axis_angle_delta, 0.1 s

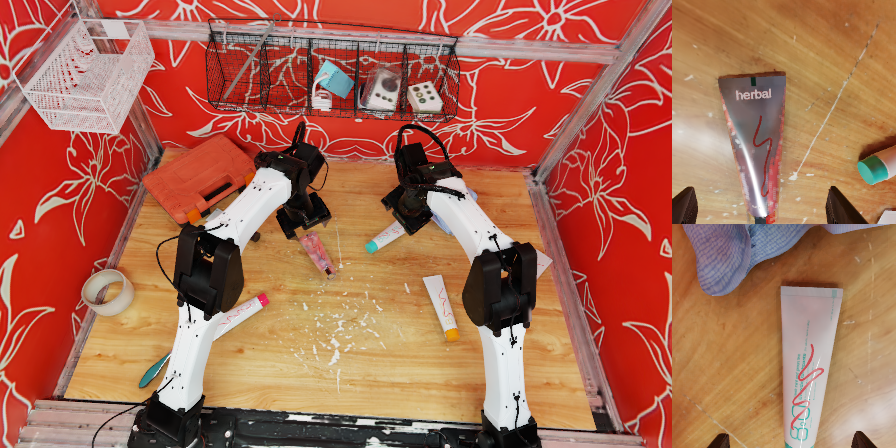R 485 -124 91, 28 12 -95, -68 -67 -29, 65. L 437 92 87, 8 -20 -98, 47 -86 21, 69. Camera -85 25 883, 56 1 -83, 5 -100 3

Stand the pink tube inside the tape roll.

right position: -0.8 0.5 -1.0; rotation: 0.01 0.97 -0.25 4.1; gripper: 6.4
left position: -0.9 -0.4 -0.6; rotation: 0.01 0.99 0.12 4.5; gripper: 6.8
